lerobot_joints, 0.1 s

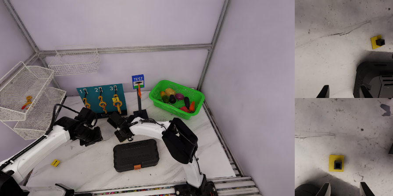R joints 52 112 85 -38 11 16, 305 46 81, 39 19 -90, 55 -84 6, 38. L joints -24 76 61 -58 3 -38, 252 181 131, 22 -16 -96, 20 -96 21, 36. Camera -126 -65 822, 69 -5 -72, -8 -100 -1
{"right_j1.pos": 51.8, "right_j2.pos": 112.5, "right_j3.pos": 85.1, "right_j4.pos": -38.2, "right_j5.pos": 11.5, "right_j6.pos": 16.0, "right_grip.pos": 42, "left_j1.pos": -24.5, "left_j2.pos": 76.4, "left_j3.pos": 61.1, "left_j4.pos": -58.4, "left_j5.pos": 3.0, "left_j6.pos": -38.2, "left_grip.pos": 39}

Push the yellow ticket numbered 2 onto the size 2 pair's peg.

{"right_j1.pos": 51.6, "right_j2.pos": 116.4, "right_j3.pos": 89.2, "right_j4.pos": -42.3, "right_j5.pos": 8.7, "right_j6.pos": 19.2, "right_grip.pos": 40, "left_j1.pos": -24.4, "left_j2.pos": 76.4, "left_j3.pos": 61.1, "left_j4.pos": -58.4, "left_j5.pos": 3.0, "left_j6.pos": -38.2, "left_grip.pos": 40}
